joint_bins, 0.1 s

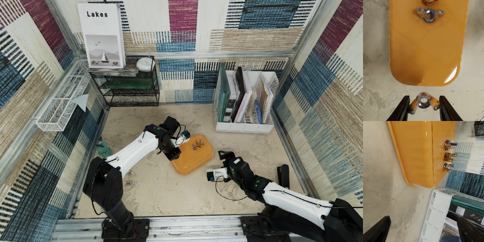R joints 40 59 19 6 18 -79, 266 -144 99, 78 28 -55, 52 19 83, 88. L joints -32 96 78 -56 7 22, 297 89 126, 14 -26 -96, -83 -56 3, 42. Camera -106 52 891, 62 0 -78, -2 -100 -1

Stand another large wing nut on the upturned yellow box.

128 128 128 128 128 128 254 123 145 149 124 127 127 105
